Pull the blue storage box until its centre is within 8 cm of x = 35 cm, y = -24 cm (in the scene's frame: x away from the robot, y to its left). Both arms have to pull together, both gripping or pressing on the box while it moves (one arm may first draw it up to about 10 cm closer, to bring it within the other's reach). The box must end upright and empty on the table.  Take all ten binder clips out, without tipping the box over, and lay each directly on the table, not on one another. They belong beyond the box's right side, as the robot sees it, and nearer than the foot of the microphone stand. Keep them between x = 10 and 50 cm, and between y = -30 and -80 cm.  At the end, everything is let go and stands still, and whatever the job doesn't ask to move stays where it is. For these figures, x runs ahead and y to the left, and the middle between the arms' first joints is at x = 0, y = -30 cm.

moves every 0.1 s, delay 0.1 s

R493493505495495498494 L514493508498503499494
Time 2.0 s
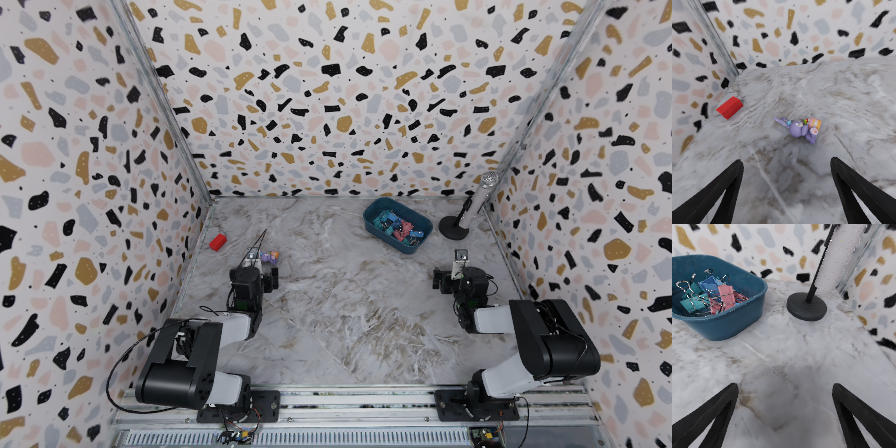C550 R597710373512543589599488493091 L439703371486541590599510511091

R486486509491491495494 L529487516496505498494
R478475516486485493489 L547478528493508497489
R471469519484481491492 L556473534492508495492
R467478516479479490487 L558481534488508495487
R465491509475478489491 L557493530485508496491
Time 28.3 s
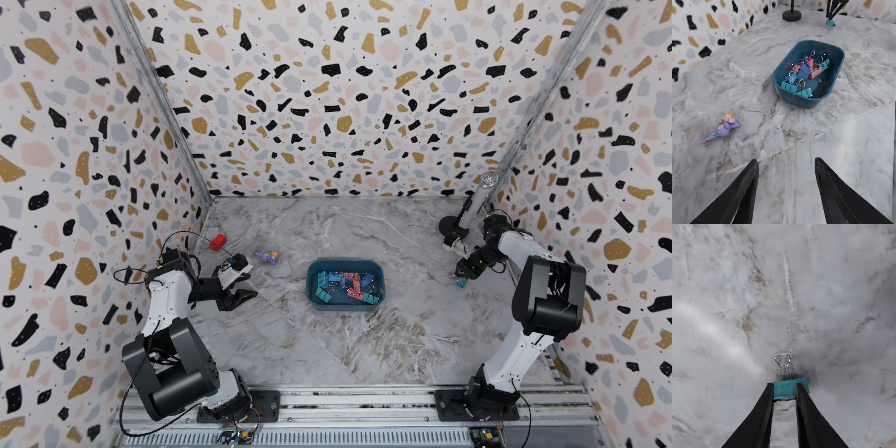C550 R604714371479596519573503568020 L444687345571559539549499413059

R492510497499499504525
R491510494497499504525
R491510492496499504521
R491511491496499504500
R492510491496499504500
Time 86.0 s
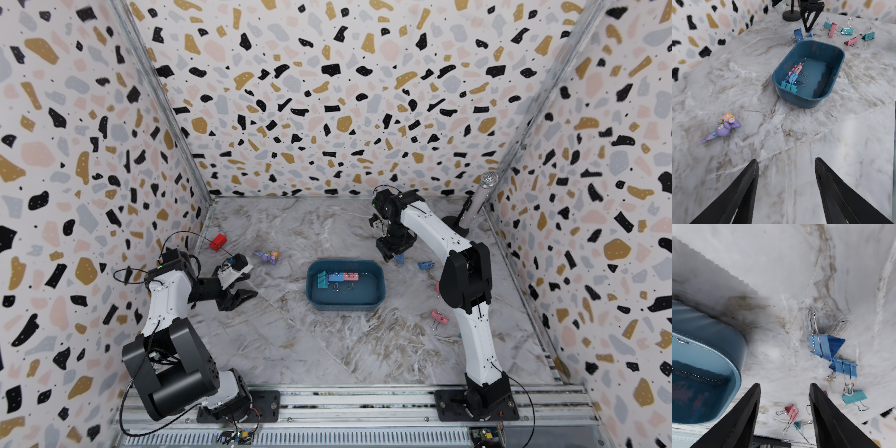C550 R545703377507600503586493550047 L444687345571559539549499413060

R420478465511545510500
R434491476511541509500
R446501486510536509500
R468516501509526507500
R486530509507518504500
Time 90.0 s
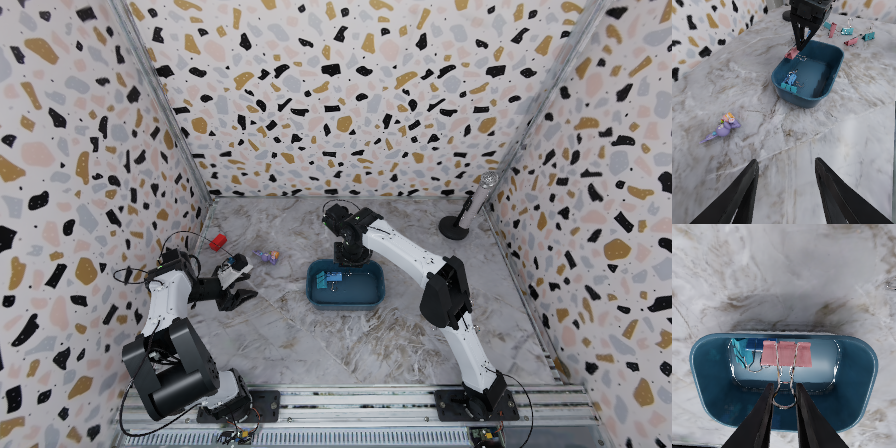C550 R512698368496598518600504500020 L444687345571559539549499413060

R511483489497500497490
R509493491497499497490
R506495493
R504494496
R502494497
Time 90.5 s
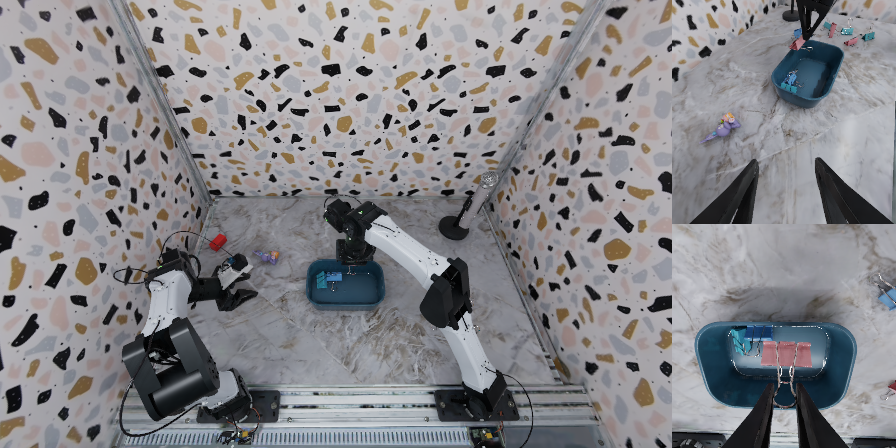C550 R514694365499599516600502500020 L444687345571559539549499413060

R501494498
R501494499
R500495500
R500496500
R500496500
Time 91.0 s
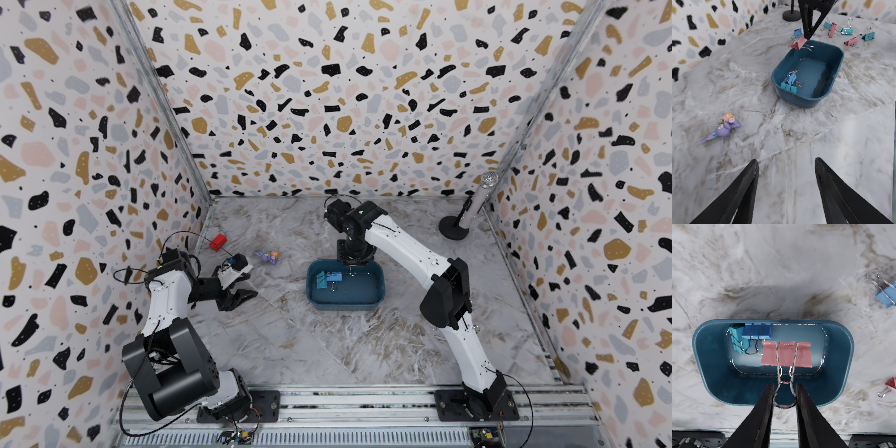C550 R514693365499599515600501500020 L444687345571559539549499413060

R500497500
R500497500
R500497500
R500497500
R500497500
R500498500
hold
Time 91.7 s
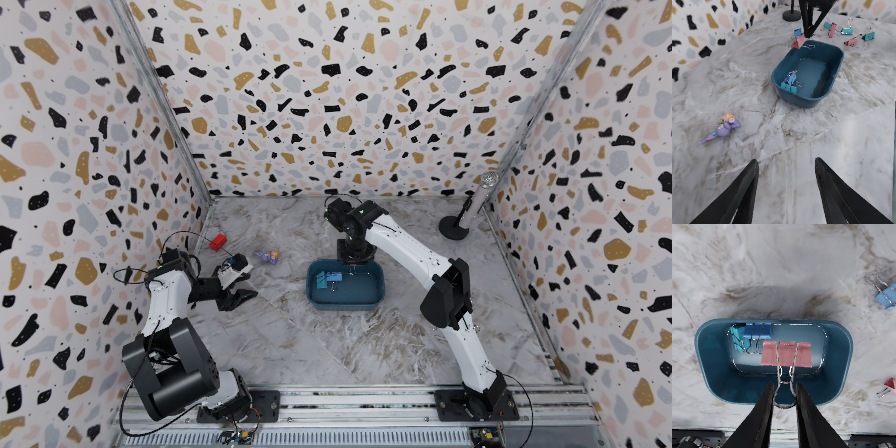C550 R514692365499599515600501500020 L444687345571559539549499413060

hold
hold
R500502499
R512502486498500500490
R524502474497501500490
R539500458496501501490
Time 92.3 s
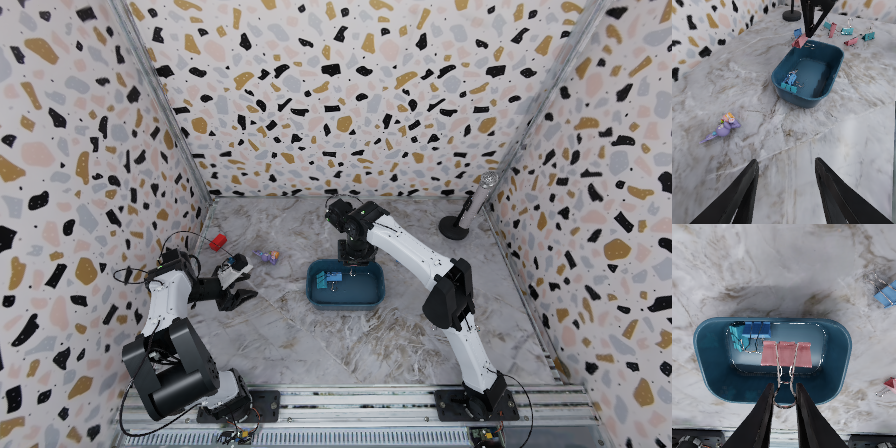C550 R515692364499599515600501500020 L444687345571559539549499413060

R544494453497501504490
R546496452497501505490
R546499451497500505490
R544507450496500504490
R544513448494499503490
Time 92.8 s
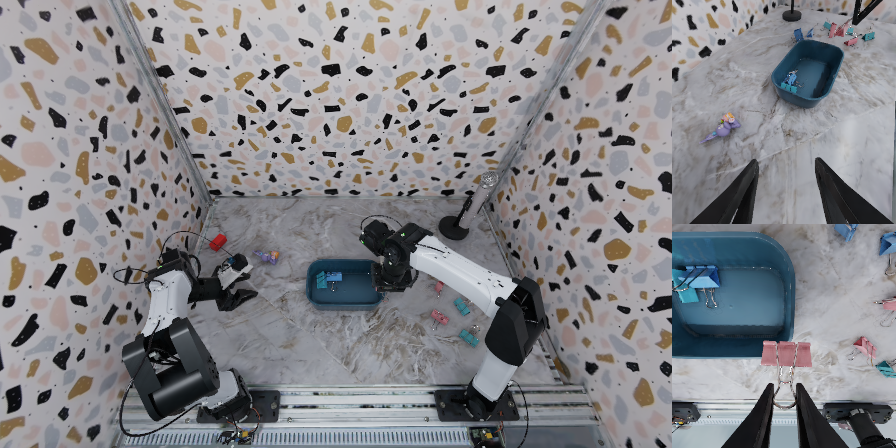C550 R539690340500600509600500499020 L444687345571559539549499413060

R544519449494499503490
R545524449493499502490
R534537460494499502490
R523546471495499502490
R508553487496499502490
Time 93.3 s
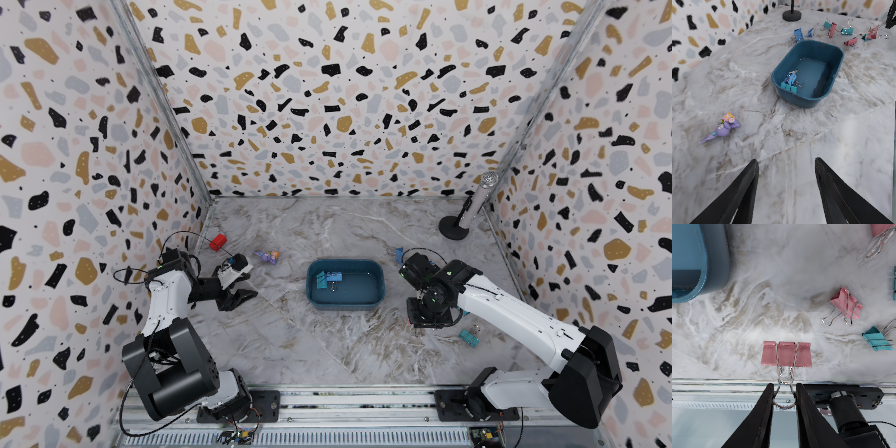C550 R559698318499600502600501499020 L444687345571559539549499413060

R499554498
R492542505500500503490
R491532507501500503490
R492519506
R494512504
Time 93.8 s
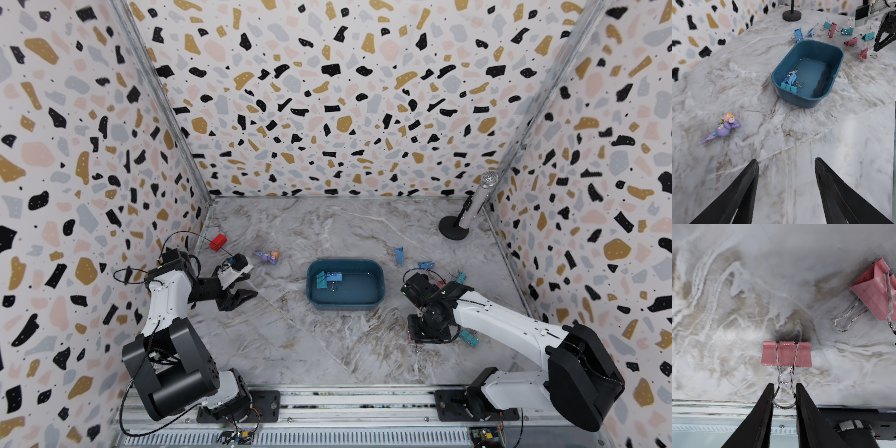C550 R561714316498600501600502500020 L444687345571559539549499413060

R496509501498500501525
R498508499497500500525
R499508497496500499521
R500509496496500499500
R500507496496500499500
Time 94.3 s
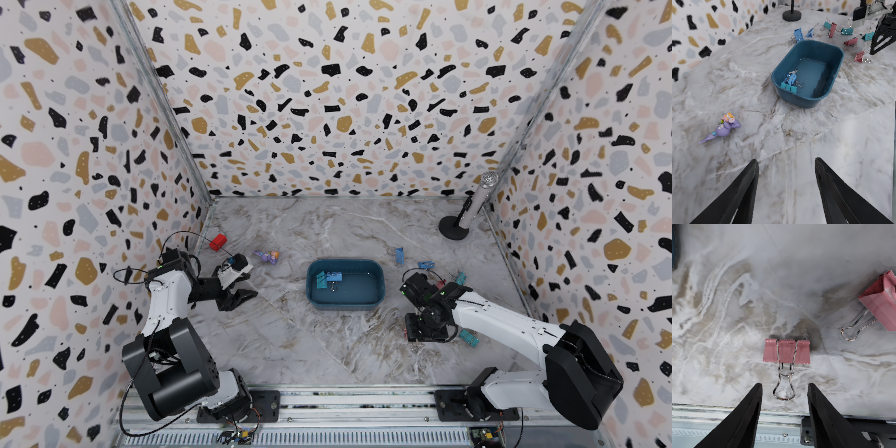C550 R560715317496600503600504500043 L444687345571559539549499413060

R500504497
R500501498
hold
hold
hold
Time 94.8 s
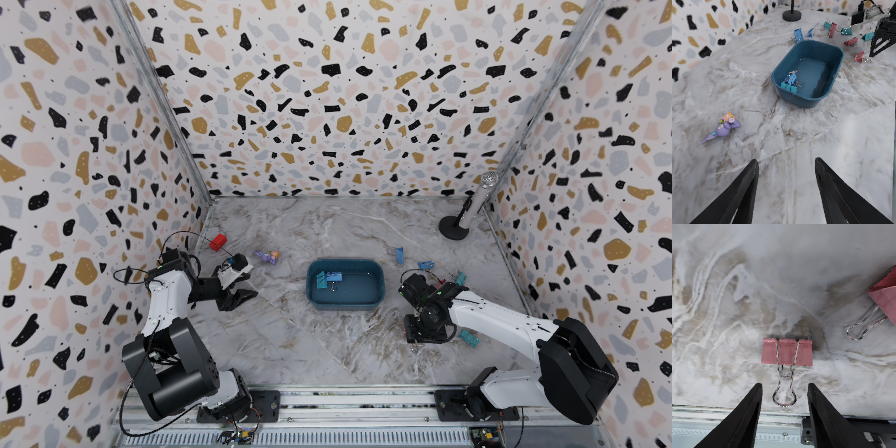C550 R559716316496600500600504500043 L444687345571559539549499413060

R501486500
R502471500
R498458504502497499500
R493450508504494500500
R478457518508479496500
R464467526511465491500
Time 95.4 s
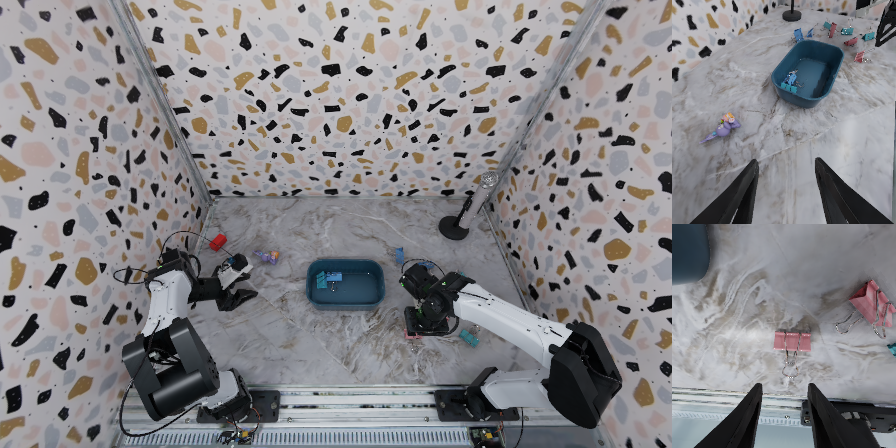C550 R557705319495600502600505503043 L444687345571559539549499413060

R453477535514455488496
R450482542516451487500
R450484546519449487494
R447485549520448488500
R445489551521447488500
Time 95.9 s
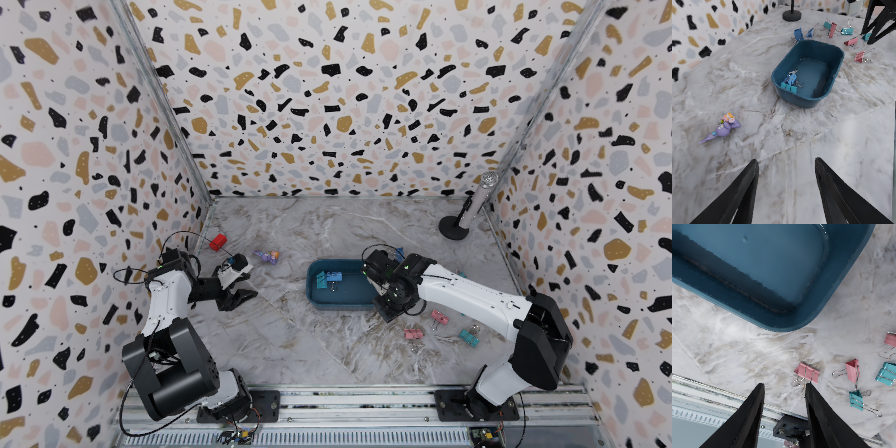C550 R540699331501599514586492550039 L444687345571559539549499413060

R442492553521446489500
R439493554522445489495
R436493554522445490495
R438497553521448491495
R441500551520451492500
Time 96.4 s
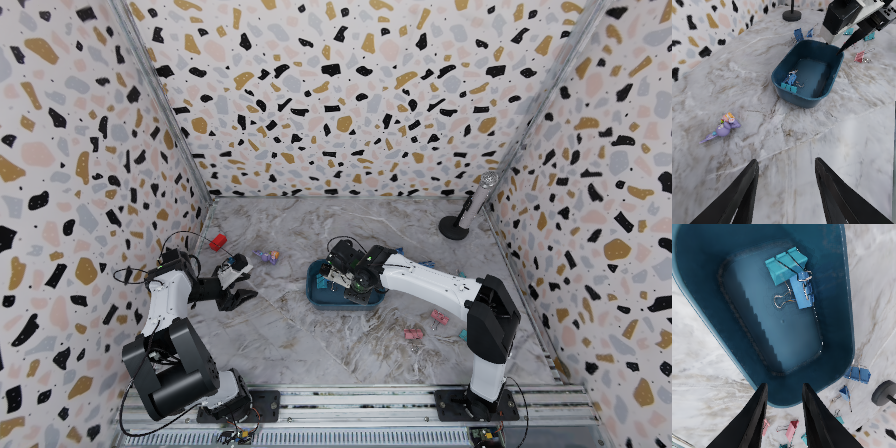C550 R516699351496594535530468590032 L444687345571559539549499413060

R457512542516465494500
R470522535511479497500
R481523528508489499500
R486521525506495501500
R490516522505498502500
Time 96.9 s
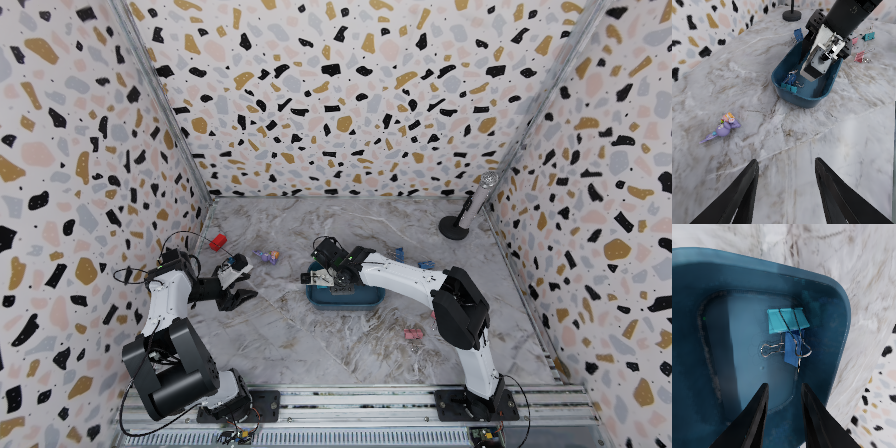C550 R504708363489590541494458590031 L444687345571559539549499413060

R491512519505499503500
R493507514504500503500
R494504510503500502500
R496503507
R497503505
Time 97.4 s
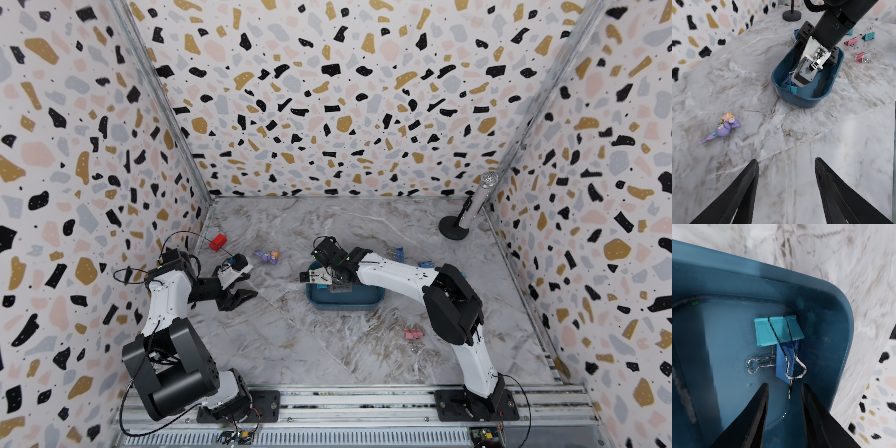C550 R502712367487589544493455589031 L444687345571559539549499413060

R497502505
R497502505
R498501505
R498500504
R499498503
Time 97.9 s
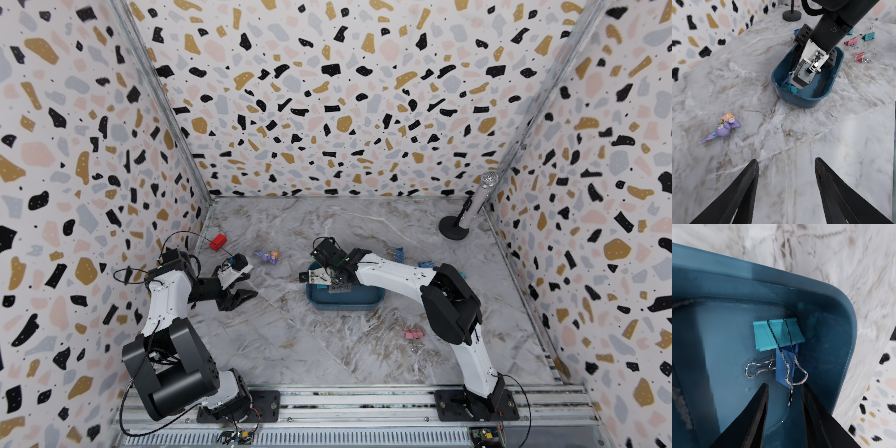C550 R502713367487589544493455589031 L444687345571559539549499413060

R499498502
R499497502
R499498501
R499498501
R499498501
R499498501
hold
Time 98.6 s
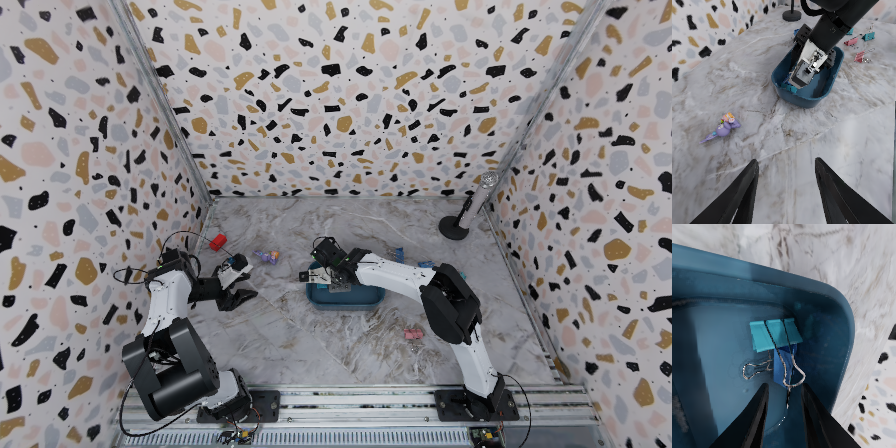C550 R502713368487588545493454588031 L444687345571559539549499413060

hold
hold
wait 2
R501500499500500500469
R501500499500500500469
R500500499500500500489
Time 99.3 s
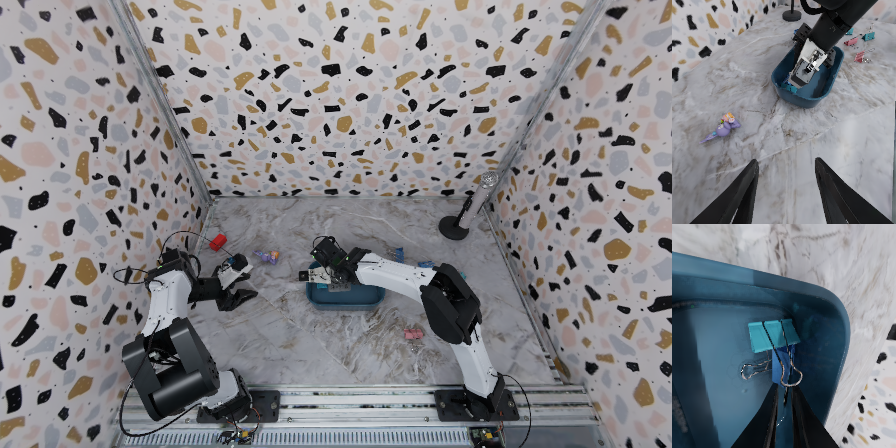C550 R501711369486587547494452588007 L444687345571559539549499413060

R503507492496499498500
R502506494497499499500
R502505495
R509503496
R517501496
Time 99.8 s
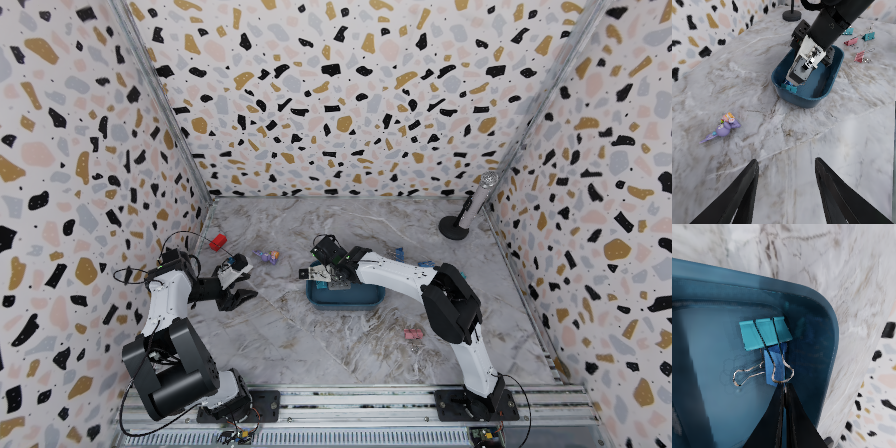C550 R501711370486587547494452587002 L444687345571559539549499413060

R516486495
R514471496
R510457497
R505443498
R500431502503500502499
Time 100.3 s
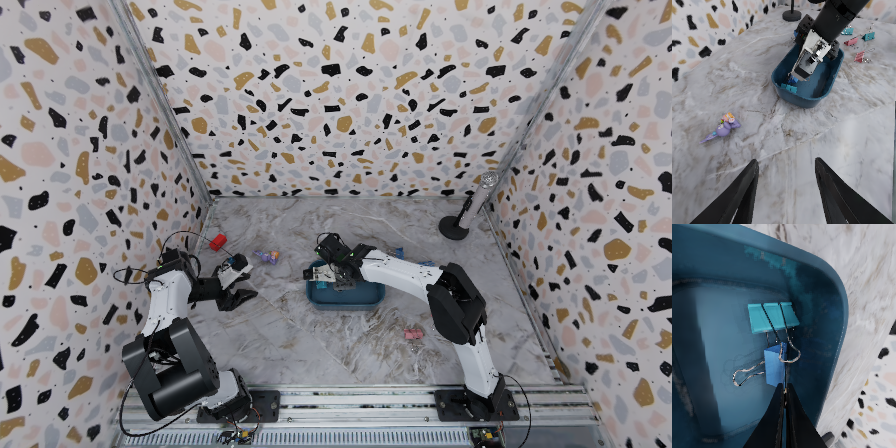C550 R505709368489590543492456590002 L444687345571559539549499413060

R500425502504500503499
R502441501503500503499
R504459499503500503499
R505475497
R504480499503500502499
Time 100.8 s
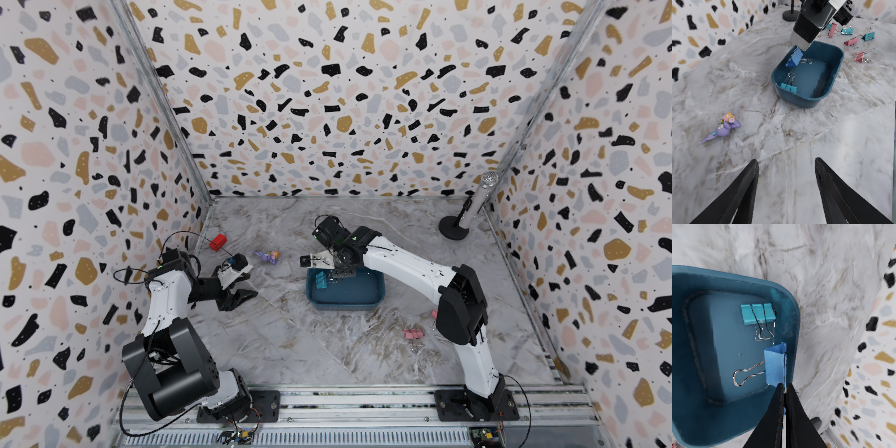C550 R504694368488590543492456589002 L444687345571559539549499413060

R502479501503500503499
R501478502504500503499
R500479502504501504499
R499482503504501503499
R498489503502501503499
